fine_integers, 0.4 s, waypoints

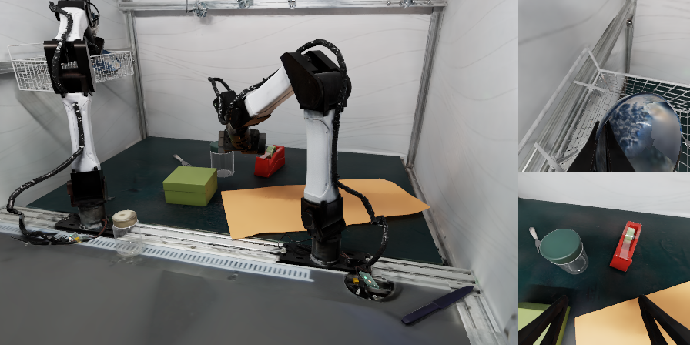R 326 -16 132, 78 14 -61, 18 -98 0, 94. L 424 558 387, 69 44 -58, 36 -90 -25, 10. Camera -679 -314 495, 89 22 -39, 24 -97 0
32587,-1606,13196,-27398,-2431,-13441,9434,42353,55818,38685,-24688,-3098,-11669,977

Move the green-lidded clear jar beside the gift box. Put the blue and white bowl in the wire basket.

32587,-1606,13196,-27398,-2431,-13441,9450,42304,55801,38709,-24688,-3083,-11678,2694
